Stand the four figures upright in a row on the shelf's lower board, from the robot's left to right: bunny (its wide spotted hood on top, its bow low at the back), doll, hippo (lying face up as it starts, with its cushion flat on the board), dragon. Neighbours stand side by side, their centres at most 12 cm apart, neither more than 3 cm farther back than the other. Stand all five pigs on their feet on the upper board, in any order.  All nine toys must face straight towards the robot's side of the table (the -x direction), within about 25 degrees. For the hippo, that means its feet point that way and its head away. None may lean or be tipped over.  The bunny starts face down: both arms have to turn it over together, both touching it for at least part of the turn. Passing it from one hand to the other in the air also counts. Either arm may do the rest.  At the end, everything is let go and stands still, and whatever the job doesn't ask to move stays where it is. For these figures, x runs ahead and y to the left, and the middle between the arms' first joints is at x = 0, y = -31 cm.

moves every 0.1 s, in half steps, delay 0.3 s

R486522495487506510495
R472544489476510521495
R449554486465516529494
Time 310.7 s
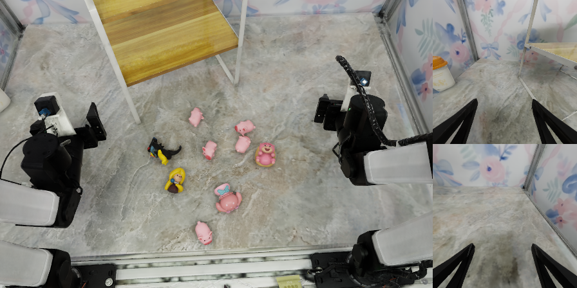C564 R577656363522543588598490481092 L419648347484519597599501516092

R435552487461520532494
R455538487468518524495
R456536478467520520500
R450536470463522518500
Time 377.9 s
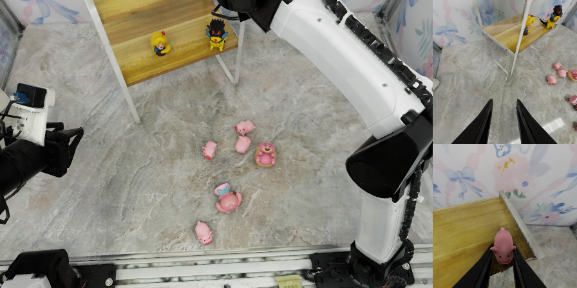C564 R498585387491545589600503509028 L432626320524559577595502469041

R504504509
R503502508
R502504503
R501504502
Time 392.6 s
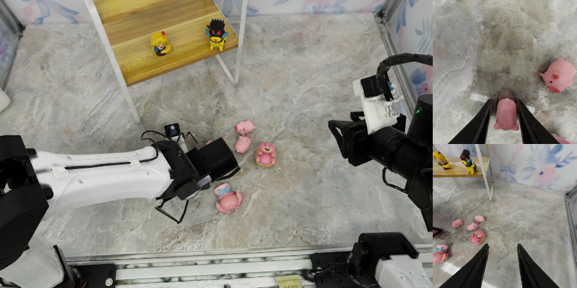C564 R556627329471559575593499537045 L481671314488590542597502523045

L501474517562492506500
L500482513555494506500
L500490510548494506500
L499492508541496504500
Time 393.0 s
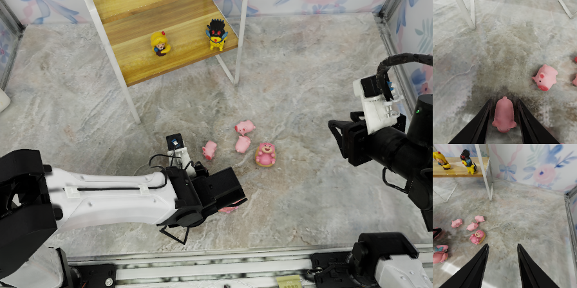C564 R556627329471559575593499537045 L481669315484574565597500523045

L498496504531498504500
L496502501522500506500
L498498501516500505495
L500494503512500503495
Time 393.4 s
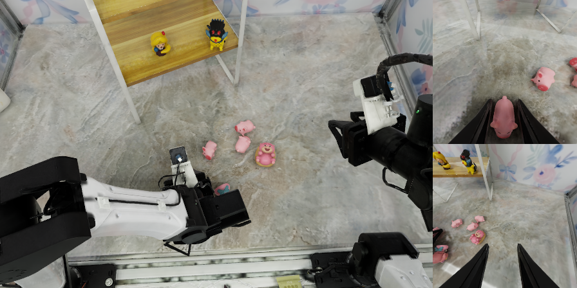C564 R556627329471559575593499537045 L482670315481561577597501524045

L500488503511498502494
L500488503510498500494
L500488503510500500494
L502488503510500500494
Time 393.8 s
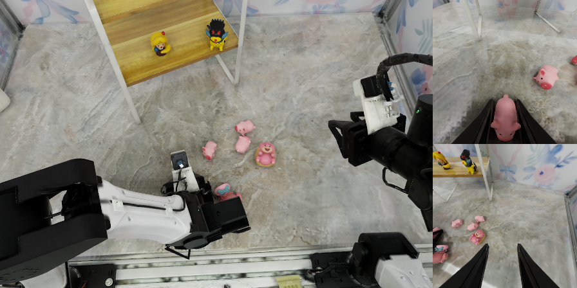C564 R556627329471559575593499537045 L481672315480557580597502523041

L501490502508500501494
L498494501506500501494
L498496501503500500494
L498500501500500500494
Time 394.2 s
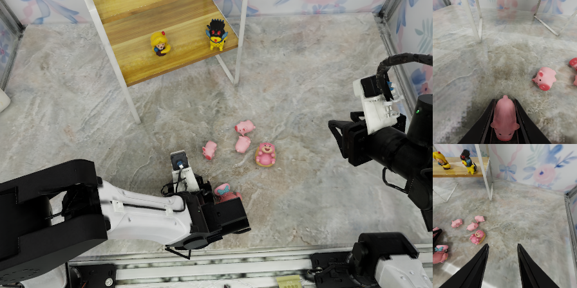C564 R556627329471559575593499537045 L481671315480555581597501523032

L497502500500500500494
L497502500500500500494
L497502500500500500494
L500500500500500500495
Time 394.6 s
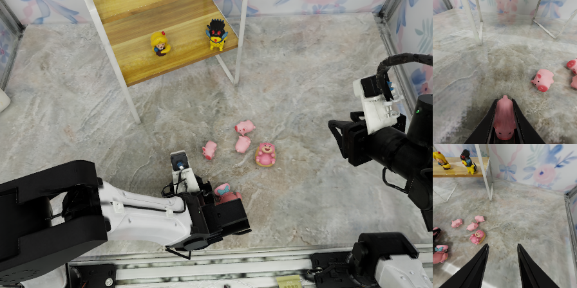C564 R556627329471559575593499537045 L481670315480553582597501524024

L501500502500500500495
L496488498498500504507
L491476494498498507500
L496460491498498504500
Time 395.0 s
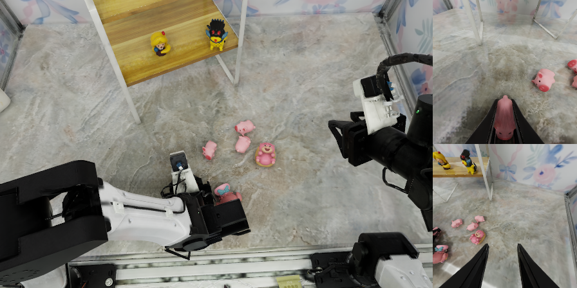C564 R556627329471559575593499537045 L481671315480553582597501524023

L503446488
L513440487502500493500
L514444489501500492500
L508460494501500494500
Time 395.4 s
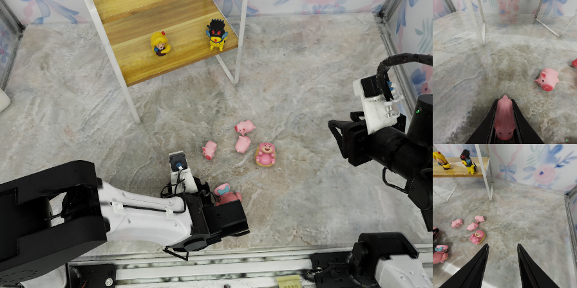C564 R556627329471559575593499537045 L480669314477553581597504524023

L505472496
L503480498
L504480499
L507480500
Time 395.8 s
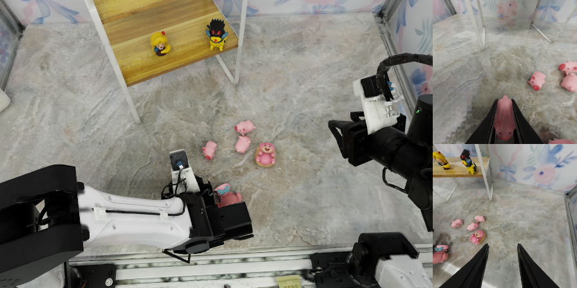C564 R556627329471559575593499537045 L481664313479553582597502524023

L507480500
L507482500
L504488499
hold
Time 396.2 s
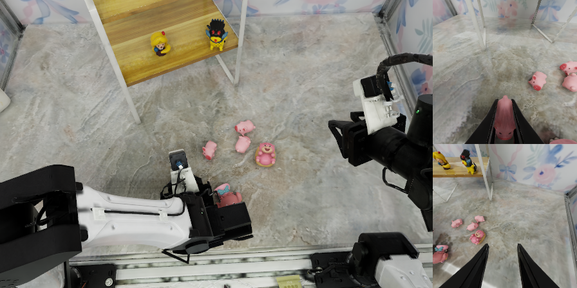C564 R556627329471559575593499537045 L481663313479553582597503524023

hold
hold
hold
hold
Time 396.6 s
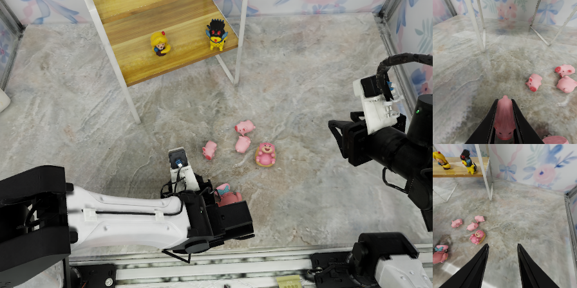C564 R556627329471559575593499537045 L482661313479553582597501524023

R503502510504518502516 L494480509496502505500
R506506521508534504516 L489458518494502512500
R497514522512542509509 L486434528493502513500
R497514525514548512500 L485422534493502513500
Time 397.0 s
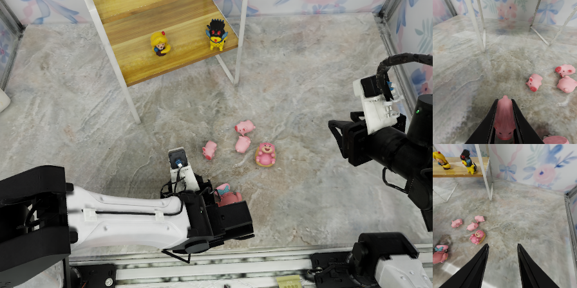C564 R556627329471559576593499536049 L482661313479553582597501524023

R499508526518550514500 L481430532492502516500
R496502521520548513500 L481434527489504516500
R491502514520544513500 L482434529488504514500
R484506509520542513500 L480430530488504511500
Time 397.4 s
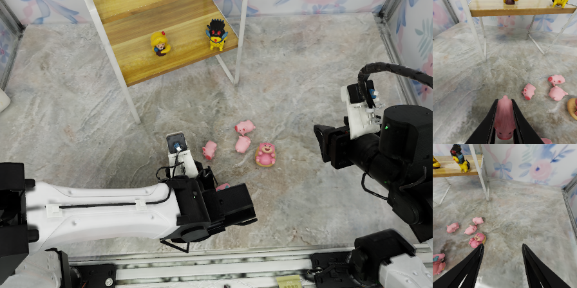C564 R552632330479558579597501526061 L482650317479553582597502524023

R484510505518540511500 L481424535490504507500
R482510499520540510500 L483426533490506507500
R482506496522538509500 L483428533491508504500
R496496501519532508500 L489454521492508506500
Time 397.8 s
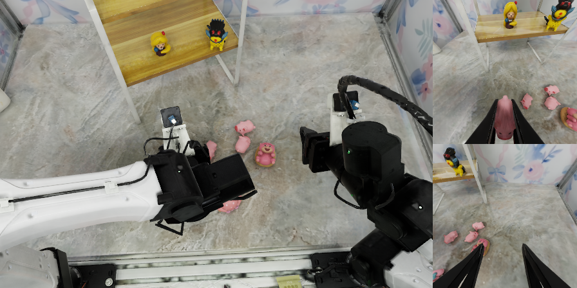C564 R547635329487553584599502514061 L480637322478554581597504524023

R493500498518534511500 L490454523492508503500
R482508493519534515500 L493448528492510503500
R465520484519532515500 L492432536494510499500
R480516490515528513500 L495444529496508498500
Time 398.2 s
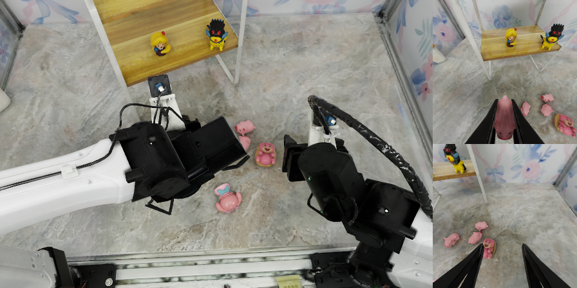C564 R541639328495550587600502505061 L477625326479555581597505522023

R485518494515530513500 L496444528497510500500
R481516495518528517500 L499444531496512501500
R466530491515524513500 L498434540497514500500
R471514495514518515500 L500448533499512498500
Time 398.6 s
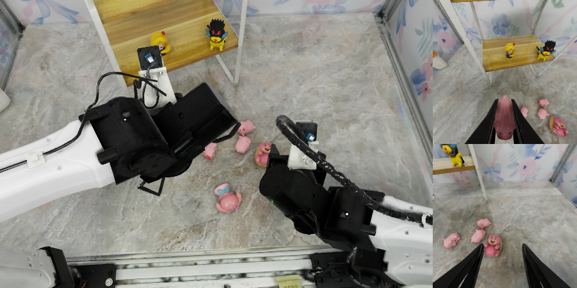C564 R535646325501547588600503497061 L476615331481555581598503520023

R476512498515518513500 L500446533499514498500
R477510500517518512500 L501442537499516498500
R472528496514516505500 L498426547500516497500
R483518498512512503500 L502448536500514500500
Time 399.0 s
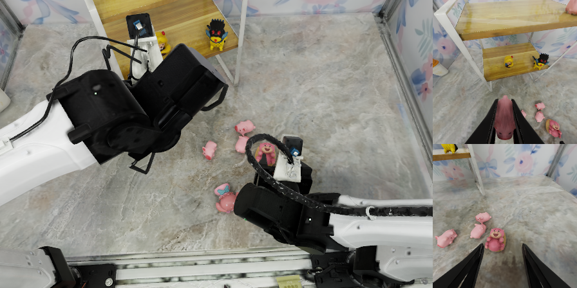C564 R531653322507546588599503490061 L474605335484555582598503517023

R489514498510508500500 L505456539500516503500
R492514499510506493500 L505460546496518505500
R488524497506502485500 L503448560498520504500
R492514499506502488500 L507450575497520502500
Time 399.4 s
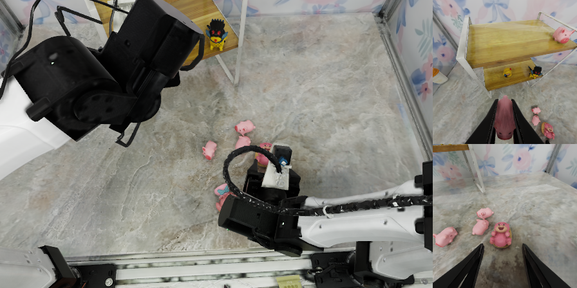C564 R528659321511545589599504486061 L472594340489554583599500513023

R498498501508502494500 L513464583495524504500
R500488503510502497500 L516476591494526505500
R500486503510502497500 L516488596495524506500
R501488504509502496500 L514492597498522504500
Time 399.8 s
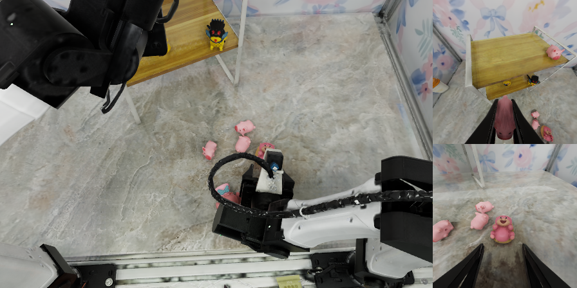C564 R526664320513545588599500486061 L469583348493553584600500509023

R502488503509502496500 L512494599501520502500
R502490503506502495500 L508506597503514498500
R501492502505502496500 L508512590506508495500
R501496502 L512514582508504494500
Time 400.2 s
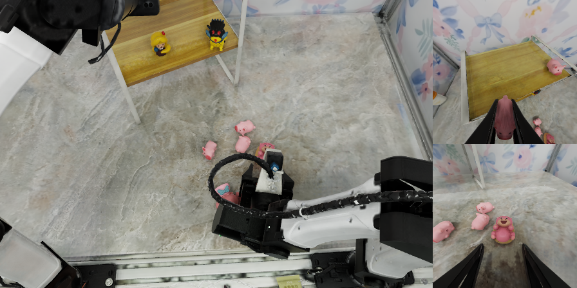C564 R526664320513544589599501485061 L468579361496554584600502503023

L516506563511504494500
R504502499 L515504556511504494500
R504502499 L510506550511504494500
L509512551508504494500
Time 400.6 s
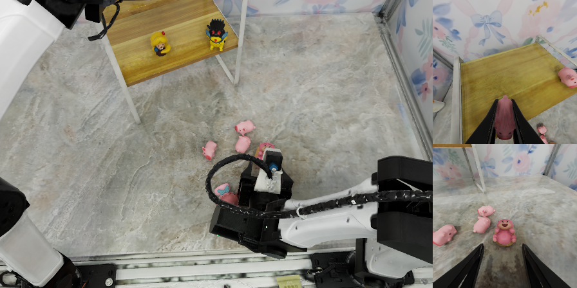C564 R525662321514541590599501484061 L466582371496556583600503503023

L509520551506502495500
L511528547
L514530542
L512530536502504499500
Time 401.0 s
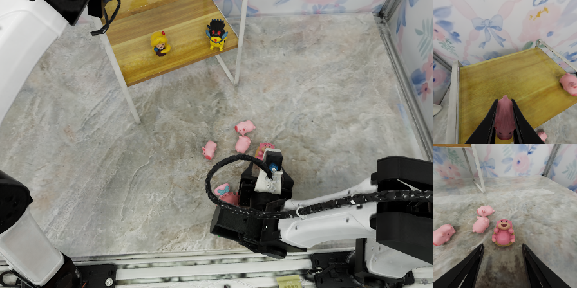C564 R526662321514541590599500484061 L465582374496554584600501504023

L511528534
L511526534
L510524533
L510516530503504498500
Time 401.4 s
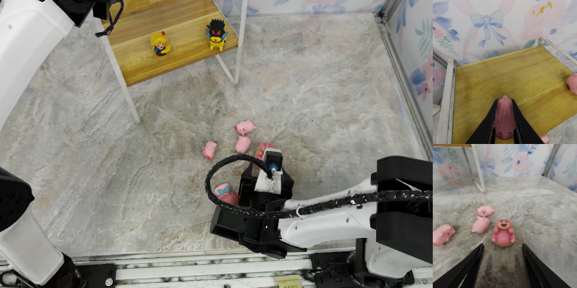C564 R526662321514541590599500484061 L465585376495555584600502504023

L510506530505504496500
L510504530506504495500
L512504529506504495500
L512504529506504495500
